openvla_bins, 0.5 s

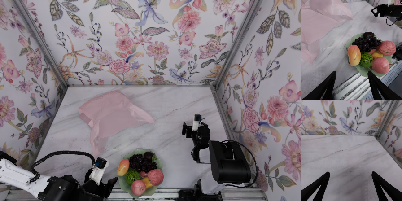R 246 133 936, 1 -52 86, 100 -1 -2, 94. L -181 325 695, 45 -7 89, 86 29 -41, 72. Camera 884, 1 -64 -77

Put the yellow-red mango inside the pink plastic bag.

128 128 128 128 128 128 255 135 132 135 120 135 132 189
